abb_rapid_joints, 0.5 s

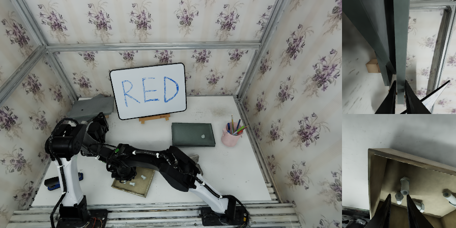R joints 67 136 111 -60 -4 69, 169 145 23, -1 14 -99, -2 -99 -14, 27. L joints -3 126 46 76 -12 -91, 515 319 92, 98 18 -5, 5 0 100, 13. Camera -146 -66 863, 65 -2 -76, -2 -100 0
T_ROB_R: MoveAbsJ [66.5,135.9,111.2,-59.7,-4.0,69.4], vmax, fine, tool0;
T_ROB_R: g_MoveTo 27.4;
T_ROB_L: MoveAbsJ [-3.5,126.1,46.3,76.1,-12.4,-90.5], vmax, fine, tool0;
T_ROB_L: g_MoveTo 13.3;

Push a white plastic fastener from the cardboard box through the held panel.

T_ROB_R: MoveAbsJ [66.5,136.3,111.2,-59.7,-4.0,69.3], vmax, fine, tool0;
T_ROB_R: g_MoveTo 28.1;
T_ROB_L: MoveAbsJ [-3.5,123.3,46.7,79.8,-12.4,-89.4], vmax, fine, tool0;
T_ROB_L: g_MoveTo 0.0;
